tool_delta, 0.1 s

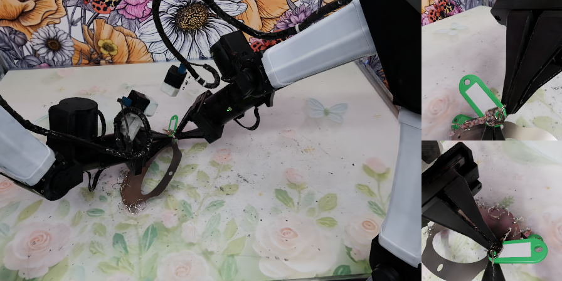R -69 428 451, -78 63 1, 17 20 97, 1. L -105 445 449, 78 32 54, 58 -2 -82, 2. Camera 512, -1 71 71, 100 2 0

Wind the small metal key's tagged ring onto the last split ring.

R491511489489504501499 L492501498500497498498
